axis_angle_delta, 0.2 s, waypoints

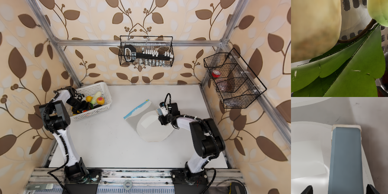R 377 -181 40, 54 31 -78, 49 -87 -1, 63. L 427 405 37, 6 -27 -96, 16 -95 28, 78. Camera -114 -57 882, 63 1 -78, 0 -100 -1

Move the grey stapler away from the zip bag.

right position: 0.6 -0.1 0.1; rotation: 0.00 -0.70 -0.72 2.1; gripper: 6.2
left position: -0.2 -0.5 -0.4; rotation: -0.07 0.77 0.63 0.7; gripper: 7.8
